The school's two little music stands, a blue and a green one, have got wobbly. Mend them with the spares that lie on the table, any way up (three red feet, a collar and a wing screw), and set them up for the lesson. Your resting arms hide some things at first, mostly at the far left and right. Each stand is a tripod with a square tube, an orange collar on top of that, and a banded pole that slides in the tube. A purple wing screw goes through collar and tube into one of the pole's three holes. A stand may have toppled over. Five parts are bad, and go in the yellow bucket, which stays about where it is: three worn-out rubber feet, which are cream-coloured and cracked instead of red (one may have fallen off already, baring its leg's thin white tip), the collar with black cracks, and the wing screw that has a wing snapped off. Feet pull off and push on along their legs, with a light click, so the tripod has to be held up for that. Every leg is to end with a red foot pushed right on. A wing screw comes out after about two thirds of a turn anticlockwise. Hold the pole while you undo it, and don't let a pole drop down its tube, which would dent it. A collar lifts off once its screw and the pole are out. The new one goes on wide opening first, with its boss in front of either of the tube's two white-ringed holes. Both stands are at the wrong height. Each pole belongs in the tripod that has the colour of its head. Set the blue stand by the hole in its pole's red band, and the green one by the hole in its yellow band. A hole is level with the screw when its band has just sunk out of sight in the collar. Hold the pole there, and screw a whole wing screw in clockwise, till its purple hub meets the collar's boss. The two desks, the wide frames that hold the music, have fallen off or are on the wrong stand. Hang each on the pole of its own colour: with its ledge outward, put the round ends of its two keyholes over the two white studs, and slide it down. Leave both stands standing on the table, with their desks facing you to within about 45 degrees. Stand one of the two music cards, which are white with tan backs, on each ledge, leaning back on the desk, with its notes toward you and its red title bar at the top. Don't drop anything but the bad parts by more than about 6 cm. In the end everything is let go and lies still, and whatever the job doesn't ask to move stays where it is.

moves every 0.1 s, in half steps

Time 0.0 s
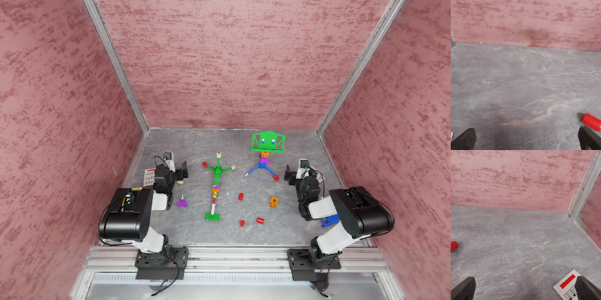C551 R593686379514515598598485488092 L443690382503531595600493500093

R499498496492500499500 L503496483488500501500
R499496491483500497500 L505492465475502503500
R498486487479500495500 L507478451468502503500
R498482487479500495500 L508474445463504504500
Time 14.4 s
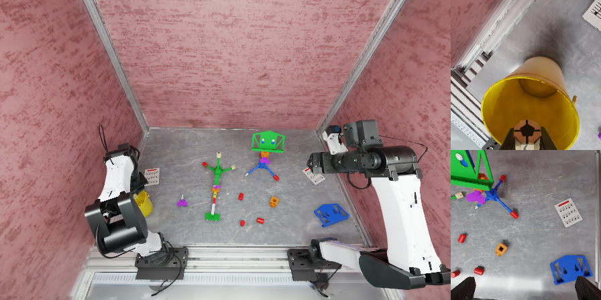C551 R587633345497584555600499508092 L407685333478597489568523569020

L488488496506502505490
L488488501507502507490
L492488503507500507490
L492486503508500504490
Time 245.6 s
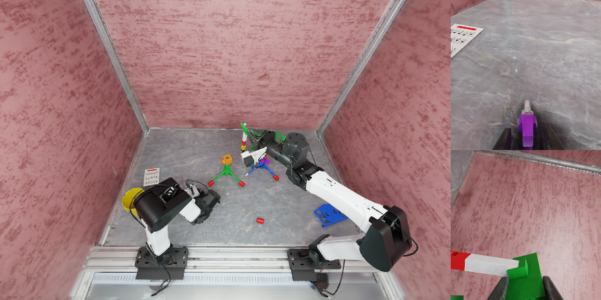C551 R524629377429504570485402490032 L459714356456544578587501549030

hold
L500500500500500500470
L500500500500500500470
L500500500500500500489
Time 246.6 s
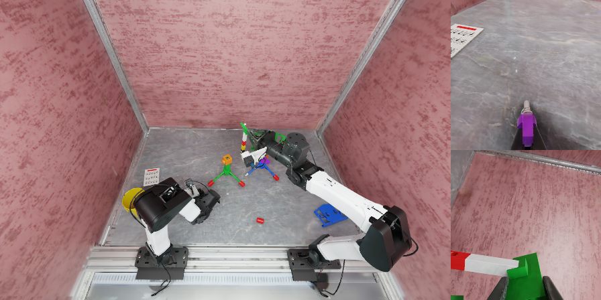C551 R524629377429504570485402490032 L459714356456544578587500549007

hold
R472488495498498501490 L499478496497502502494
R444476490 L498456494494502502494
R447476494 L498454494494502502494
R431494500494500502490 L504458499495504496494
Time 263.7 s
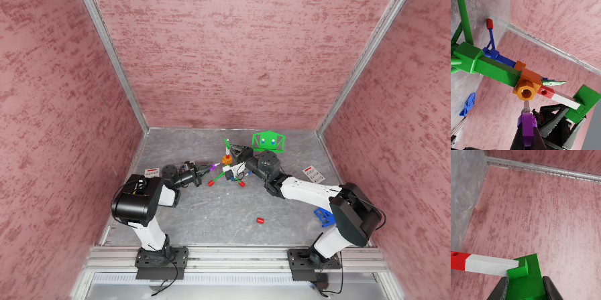C551 R508652377428505570486401492032 L489676367587501549479410539006

L516500506502496496494
L515504507
L509508509
L501512509494496499494
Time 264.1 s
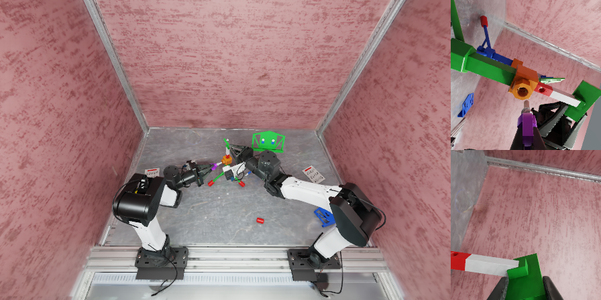C551 R508652377428505570486401492032 L491675367587499549479409536006

R500500500500500500490 L499512508494496499494
R500500500500500500504 L500512507494498499494
L500512507494498499494
L501512504494498499494
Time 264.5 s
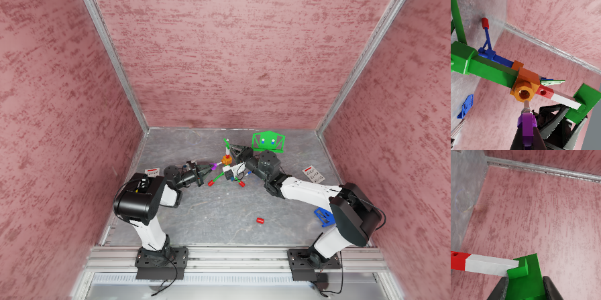C551 R508652377428505570486401492032 L491676367587499550478410537006

R500500500500500500490 L501506504
R500500500500500500504
hold
hold
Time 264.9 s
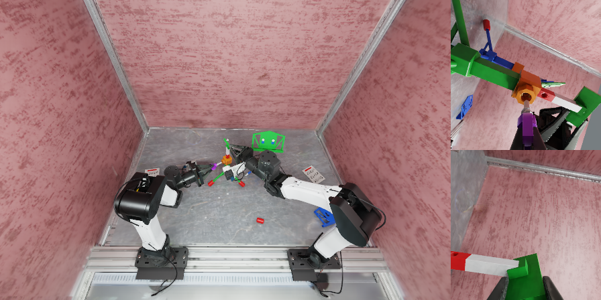C551 R508652377428505570486401492032 L491677368586500551478410538006

R500500500500500500490
hold
R500500500500500500504 L503500500
L505500504
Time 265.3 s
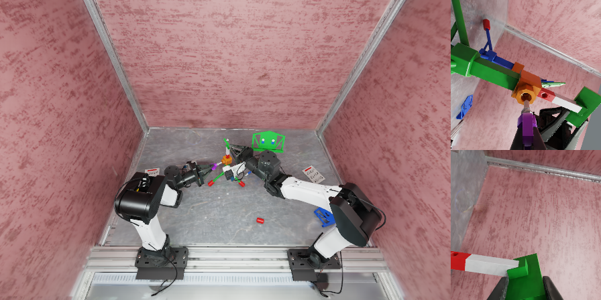C551 R508652377428505570486401492032 L491677368586500550478410538006

L506500505
L506500505
L506500505
L507502503
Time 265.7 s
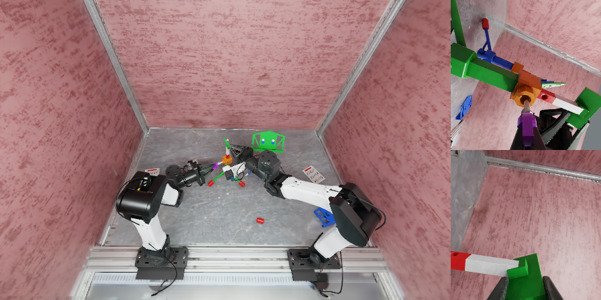C551 R508652377428505570486401492032 L492676369587499550478410537006

L504502502
L501504502
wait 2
L502502503
L503502505
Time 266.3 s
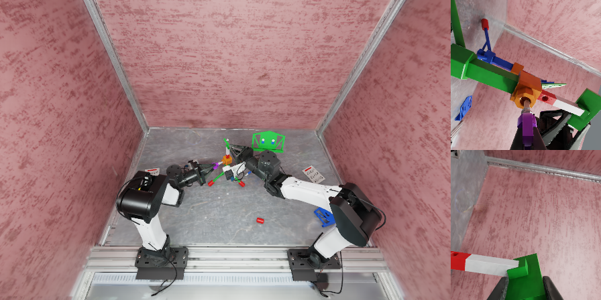C551 R508652377428505570486401492032 L493676369586499550477410537006

R500500500500500500490 L507502507
L507504507497498500494
R500500500500500500504 L511502509
L514502510
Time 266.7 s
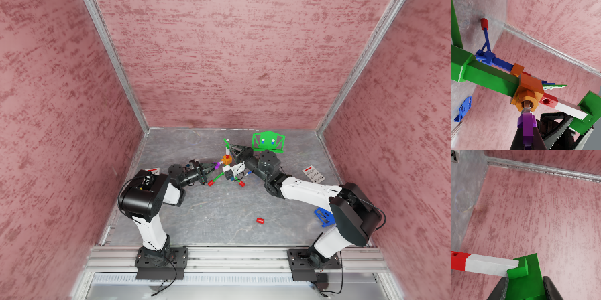C551 R508652377428505570486401492032 L494676370586499550477410537006

L511502509
L505502507
L501502504
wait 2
L503500505498500501509
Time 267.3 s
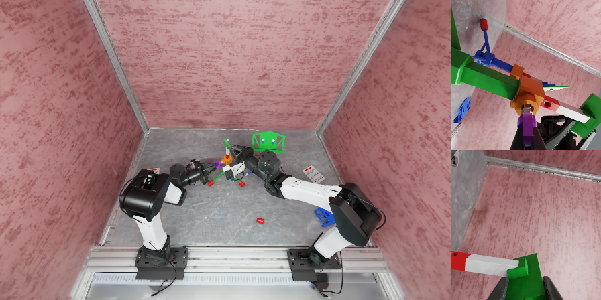C551 R508652377428505570486401492032 L495677370586499551477410538007

L507500507
L511500509
L514500510
R498500497 L510500507
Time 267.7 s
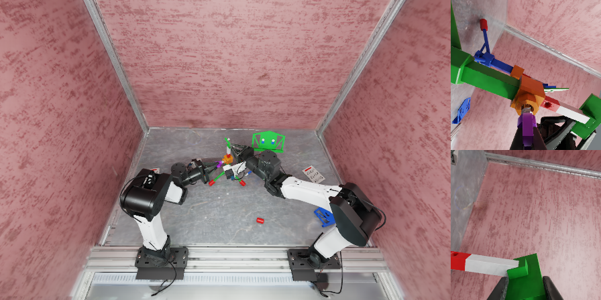C551 R509652378430505571486401493032 L497677372586500551477410538007

R494500495 L508500504
R491500491 L506500501
R491500491 L506500501
R491500491 L506500501
R491500491 L506500501
R493500493 L506500501535500522500
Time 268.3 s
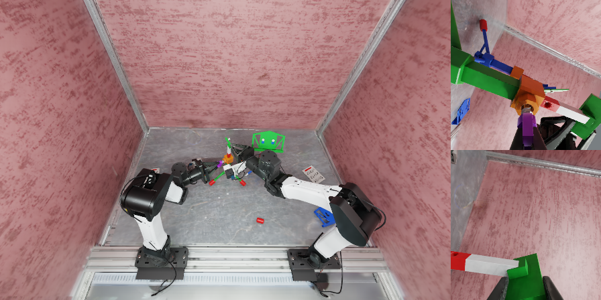C551 R509652378430505572486401493032 L497677372586500551478410537007

R493500493 L506502501573498544500
R491500491 L506502501603498562500
R491500491 L506502501620498572500
R491500491502494499500 L504502499627500576500
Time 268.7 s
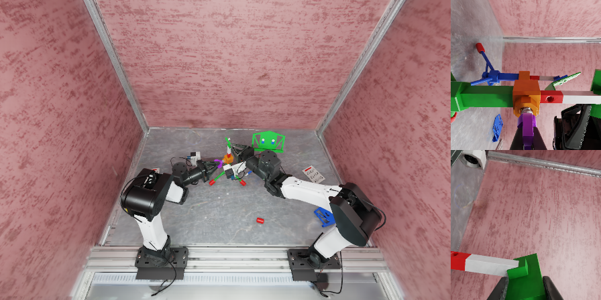C551 R509652378430505571486401492032 L497677372585501552504400495007

R493500493 L503502498633500580500
R497500495 L499502496635500581500
R498500497 L499502496635502581500
R498502497 L499500496636502582500
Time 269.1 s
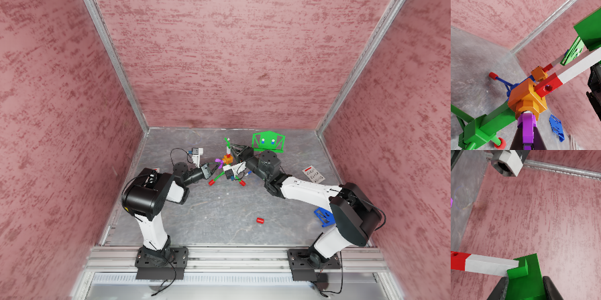C551 R509652377430504571486401492032 L498678373585501552538430440007

R498500497500498500490 L499500496636502582500
R498502497500498500504 L499500496636502582500
L500500497636502582500
L500500497636502582500
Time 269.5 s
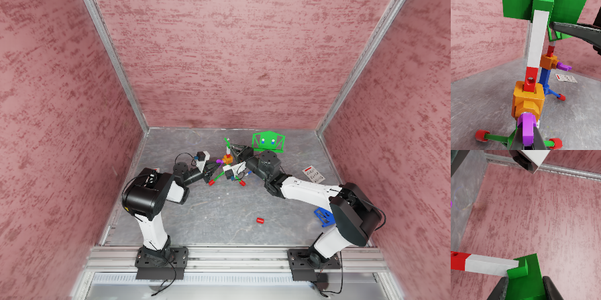C551 R508652377429504570486401492033 L497678373585502552552497415007

R499502498500500500490 L500500497636502582500
L500500497636502582500
R499502498500500500504 L499500496635500581500
L498500497635502581500
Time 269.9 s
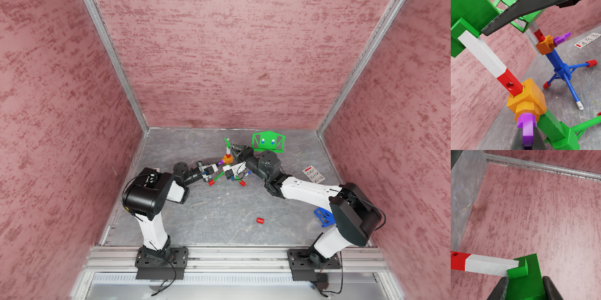C551 R508652377429504570486401491033 L497677374585502553539566435007

L498500497635500581500
R500502500497500500490 L498500497635500581500
L498500497635500581500
R500502500497500500504 L498498497634500582500
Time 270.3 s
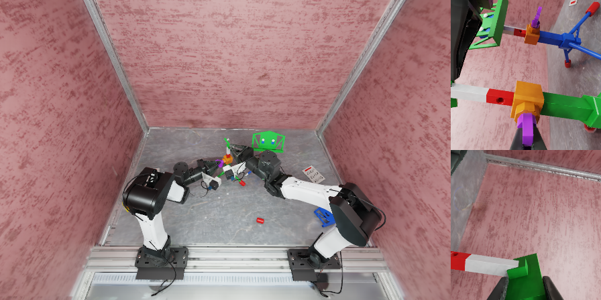C551 R508652377429504570486401491033 L498677374585501553505599491007

L498498497634500582500
R500502500497500500490 L499500496598502558500
L498500497560502536500
R500502500497500500504 L498500497530502518500
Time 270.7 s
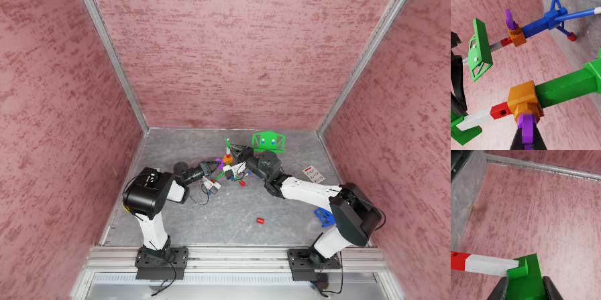C551 R508652377429504570486401491033 L498677374585501553478592534007

L498500497517502510500
R500500500497500500490 L498500497509502506500
L498500497505502504500
R500502500499500498504
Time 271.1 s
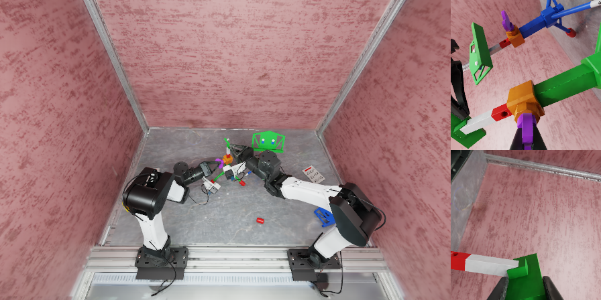C551 R508652377429504570486401491033 L498677374585500553475589539007

hold
R500500500500500500490
hold
R500500500500500500530 L499500498499502498525
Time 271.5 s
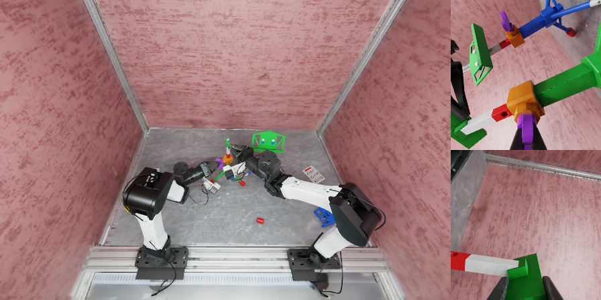C551 R508652376428504569486401492037 L498676374585500553475588540012

R500500500500500500530 L500500497499502498525
R507500507500504500520 L500500497497502500514
R528494529503516500500 L499502496
R530494532503518500500
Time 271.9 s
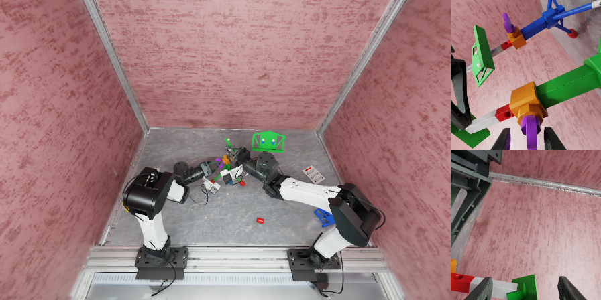C551 R504653372423506564486401492061 L498676374586500552475588541031

R529494531503516500500
R543494506503514500500 L476504483
R553496478502510499500 L454506469496502501500
R570498458497508495500 L435492463492496499500
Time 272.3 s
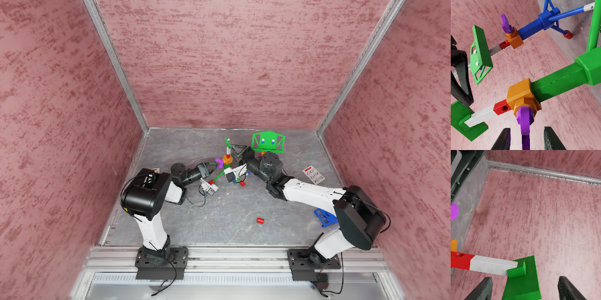C551 R510651373427505568486401492061 L494677372585502552475589538031

R582500457493508493500 L433468464490494497500
R594484490490516490500 L448430478488490494506
R598476517485522486500 L458410493486486490506
R596468532482526485500 L465400503482482488508
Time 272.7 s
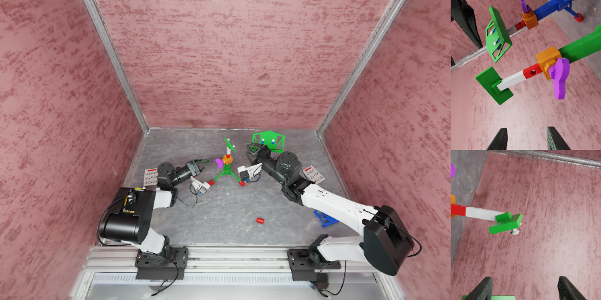C551 R526643372435507575484401495061 L485663368582498557476589539038

R594452536484526487500 L465398513479480488505
R594438536489526491500 L458394520481476487507
R595436538490526493500 L454392525480472485505
R595432538490526493500 L458400524478468479500
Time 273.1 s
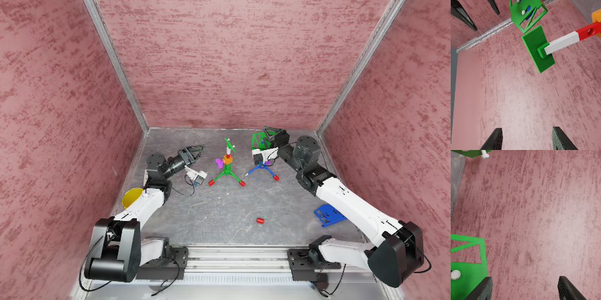C551 R542628380448509585483401500061 L480641369577492564479591537046

R593428537493526493500 L465404520477464475500
R559460522493516493500 L482438513474464467500
R526496509491506494500 L495464506472466461500
R500530500488498494500 L508496501469468456500
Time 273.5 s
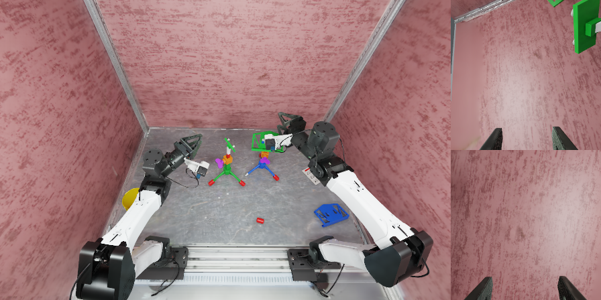C551 R553618384457509590483401502061 L480629369567487573488595527046

R494530499491498494500 L508512501468468454500
R493522500494496495500 L509526499468468454500
R493518500497496495500 L506528498468468454500
R496516501 L505524497469466453500
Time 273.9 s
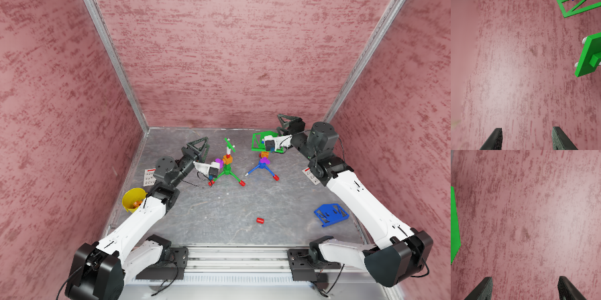C551 R553620384457511590482402504061 L486632366558487581505599512046

R496512501 L504520495469466453500
R496512501 L503518493472466454500
R496512501 L500520493472466454500
R497510502 L501522492472466454500
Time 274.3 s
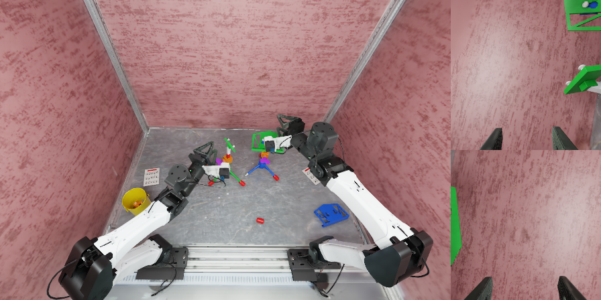C551 R553620384457512589481402504061 L492634362548489587525597499046

R498510501 L501522492472466454500
R498506501 L504526492472466454500
L505526494472468456500
L507520493473468455500
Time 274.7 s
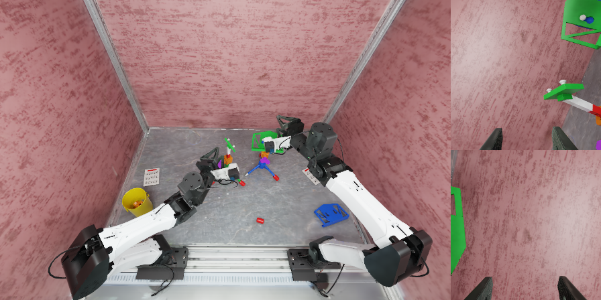C551 R553621384457513589480402504061 L498639359537495593542590488046

L509512491475468454500
L512506489477468453500
L514506488477470453500
L512510486475470454500
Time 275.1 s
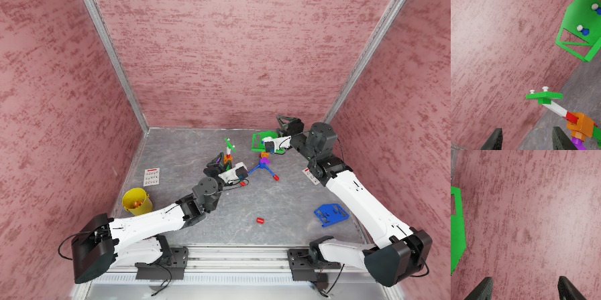C551 R553621384457513589480402504061 L504642355528501596560578482046

L512512486474470457500
L517516486474470457500
L517520486474470460500
L517526483473472462500
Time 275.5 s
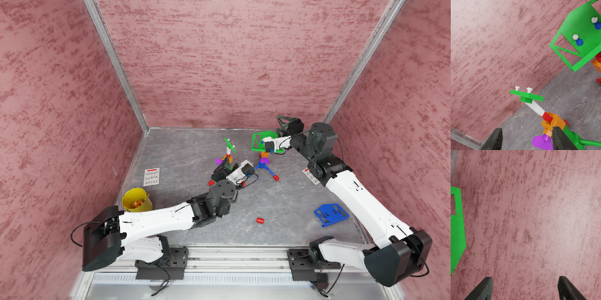C551 R553621384457513589480402504061 L510644352519509598576562480046

L516526481473472462500
L517526478473472462500
L517526478473472462500
L515530482476472463500
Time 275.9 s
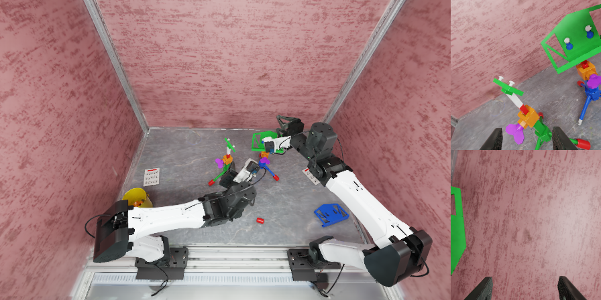C551 R553621384457513589480402504061 L516646349513519597588543480046

L513532484478470462500
L504534492484470467500
L497532500489472471500
L492528506493472476500
